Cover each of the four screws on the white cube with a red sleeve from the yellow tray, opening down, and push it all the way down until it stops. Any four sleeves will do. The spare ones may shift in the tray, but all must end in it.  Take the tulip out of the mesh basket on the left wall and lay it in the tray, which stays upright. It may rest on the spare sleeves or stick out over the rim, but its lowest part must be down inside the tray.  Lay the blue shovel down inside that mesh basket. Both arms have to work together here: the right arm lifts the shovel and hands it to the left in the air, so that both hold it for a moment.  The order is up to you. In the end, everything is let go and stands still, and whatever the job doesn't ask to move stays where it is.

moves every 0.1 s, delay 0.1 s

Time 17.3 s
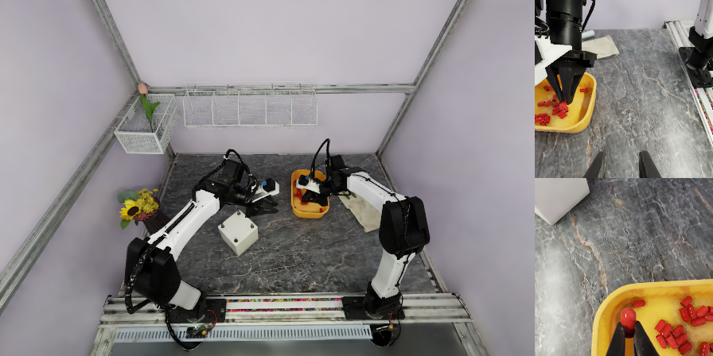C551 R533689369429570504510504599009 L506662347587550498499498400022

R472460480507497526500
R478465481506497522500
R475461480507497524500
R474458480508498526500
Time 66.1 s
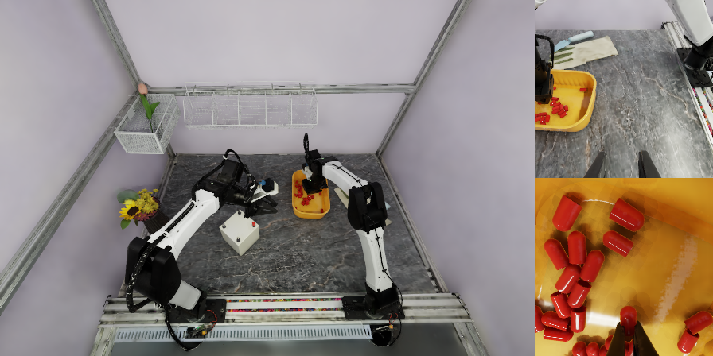C551 R549713403494599515597502526008 L505662347587549497498497400021

R493439497502497502500
R490454483503493506500
R487465474505489509500
R483473470509484513500
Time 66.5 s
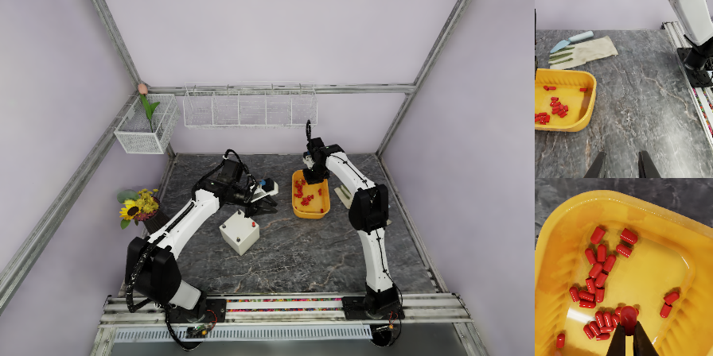C551 R548699401489598517596506528008 L505662347587549497498497400021

R475475477514482516500
R470477484518480519500
R467478487520479520500
R466477488521479521500
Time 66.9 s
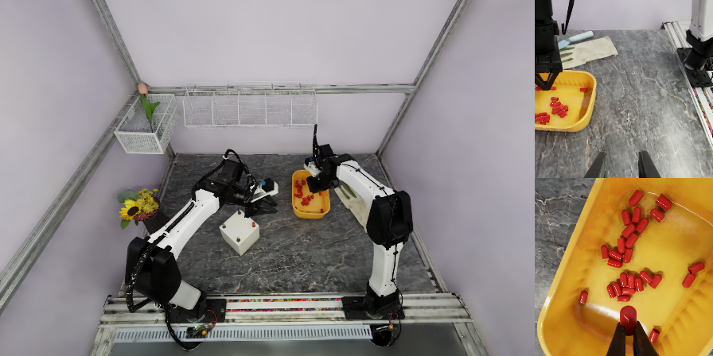C551 R544695389472594522589516542008 L505662347587549497498497400021

R465475488521479521500
R465473488521478521500
R465472486521478521500
R466472485521478521500
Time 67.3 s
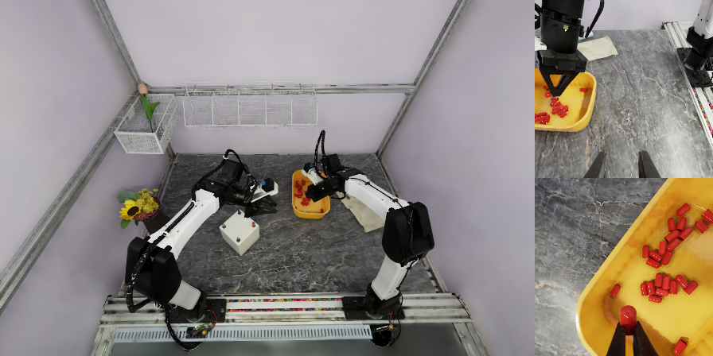C551 R538691380452583528577524559008 L505662347587549497498497400021

R466472483521478521500
R466471482521478521500
R466470481521478522500
R467469480521478522500
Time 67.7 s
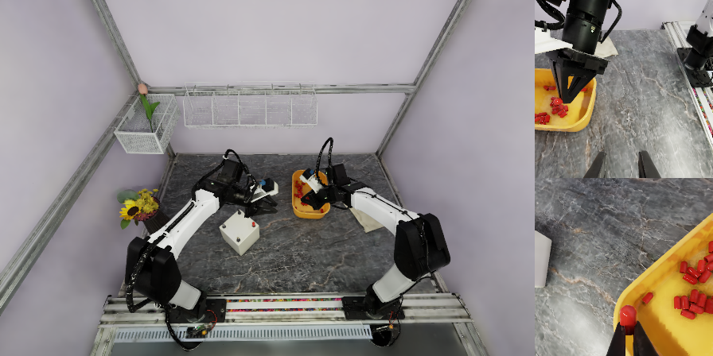C551 R532687372434569529561528574008 L505662347587549497498497400021

R468469479522478522500
R469468477522478522500
R469468476522478522500
R470467476522478522500
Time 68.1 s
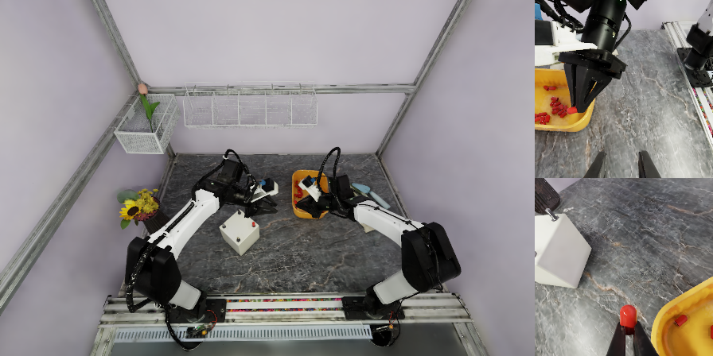C551 R525683363418551525542527587008 L505662347587549497498497400021

R471467475522478522500
R472467474522479522500
R473466472522479522500
R474466474520481520500
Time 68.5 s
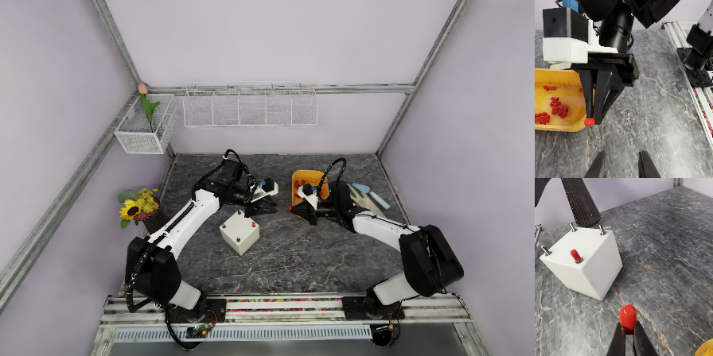C551 R519679353407532515522518596008 L505662347587549497498497400021

R476467477517484518500
R480471482514487515500
R482478487510490511500
R484484492507493507500
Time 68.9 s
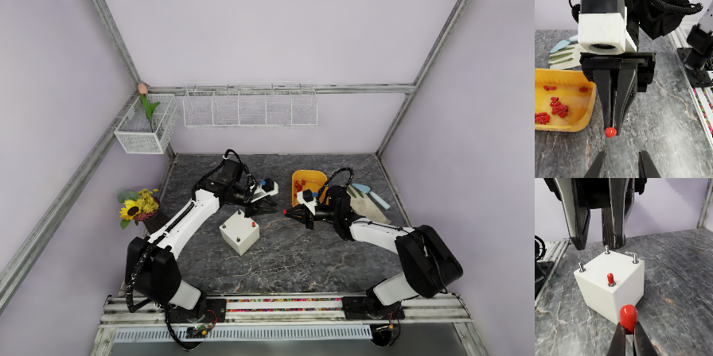C551 R514671346402517506507507599008 L505662347587549497498497400021

R485490495504495504500
R487493496502497503500
R488494498502498502500
R487493499502498502500
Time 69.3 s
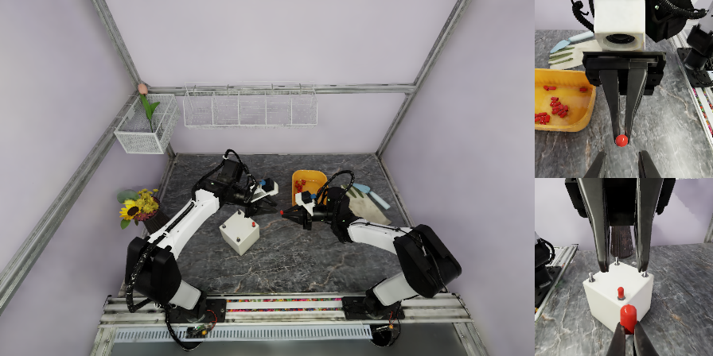C551 R511668344401514503503504600008 L505662347587549497498497400021

R487494500
R489494502
R492494505
R493494506
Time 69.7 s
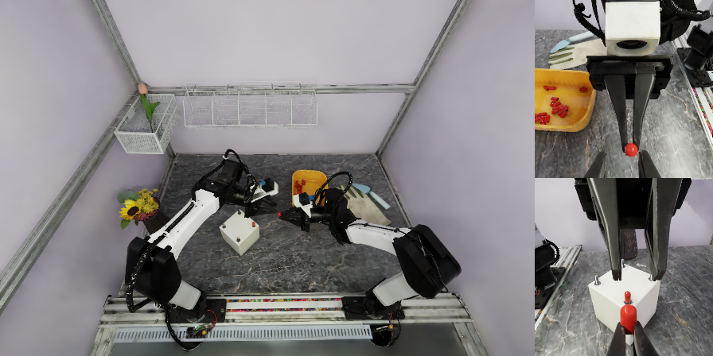C551 R510668342401514501502505600008 L505662347587549497498497400021

R494494506
R494494506
R494494506
R495494505
R496496504
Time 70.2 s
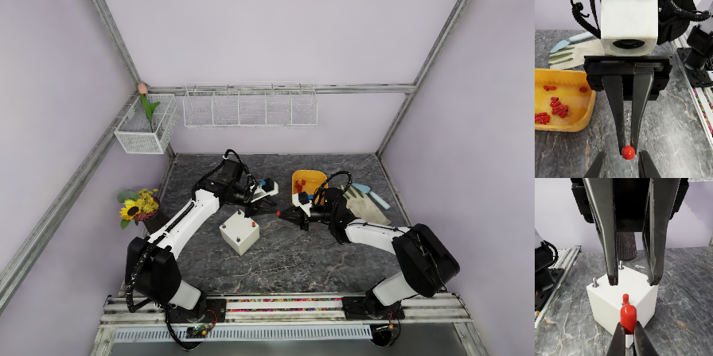C551 R509667343401513502502503600008 L505662347587549497498497400021

R498498502
hold
hold
hold
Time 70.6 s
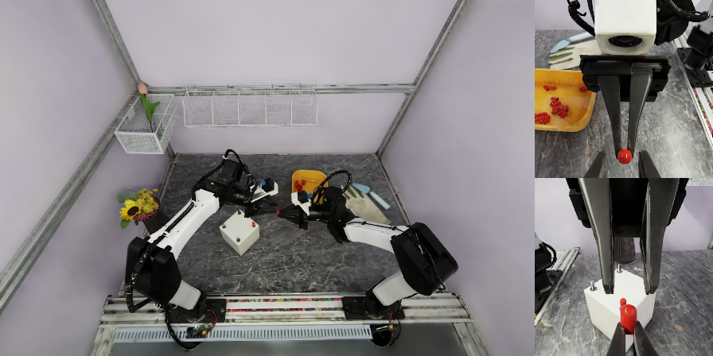C551 R508667344401512502502503600008 L505662347587549497498498400021

L501503500
L503505501
L503508501
L503511501
L503513500
L503513499
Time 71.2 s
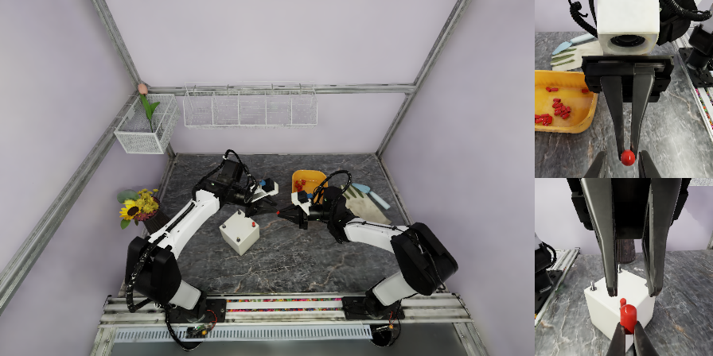C551 R508667344401512502502503600008 L506663348588548498498499400021

L503512500
L503511500
L502509500
L502508500
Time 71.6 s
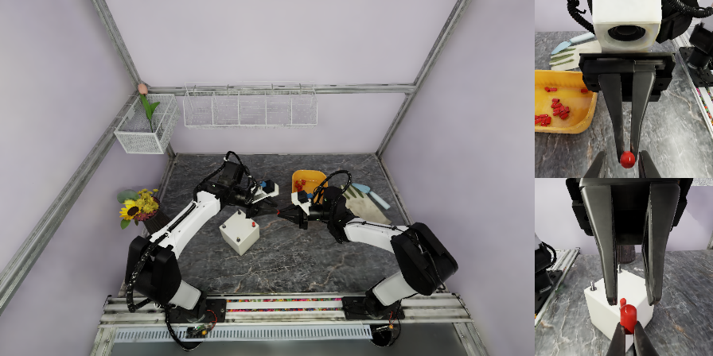C551 R508667344401512502502503600008 L506664348588548498498500400021

L501509499497500502500
L501509499497500502500
L501509499497500502500
L501509499497499502500
L500508500
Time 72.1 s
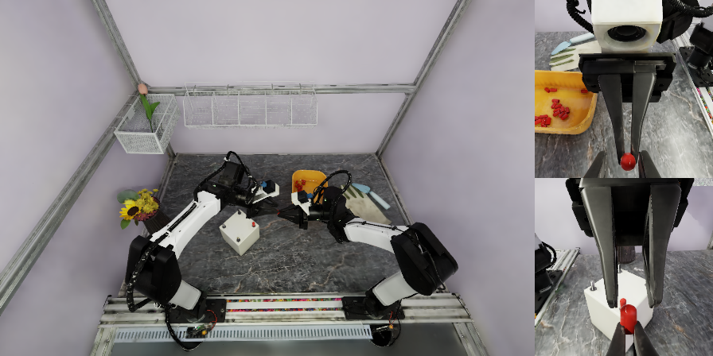C551 R508667344401512502502503600008 L506665348587548498498499400021

L500505500
hold
hold
hold
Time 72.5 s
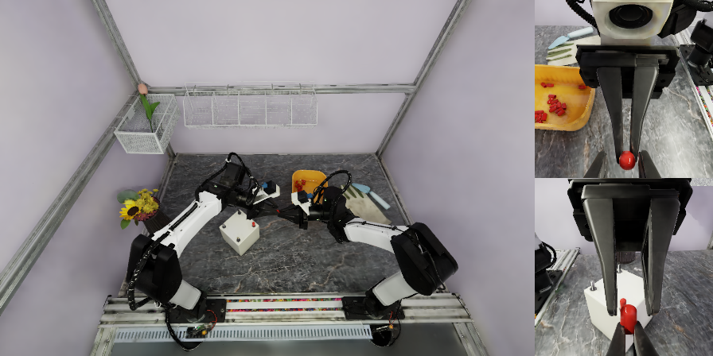C551 R508667344401512502502503600008 L506666348587549498499497400021

hold
L500500500501501499495
L500500500501501499495
L500499500501501499491
L500499500501500499492
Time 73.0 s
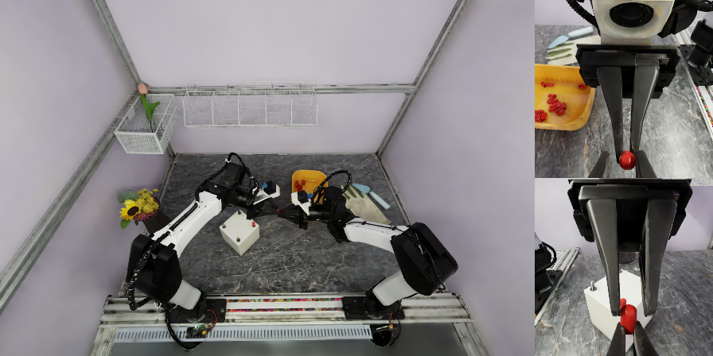C551 R508667344401512502502503600008 L506666348587550498499497400014

L500499500500500499494
R500500498 L500499500501500499495
R500499497 L500498500501501499495
R500499497 L500497500501501499495
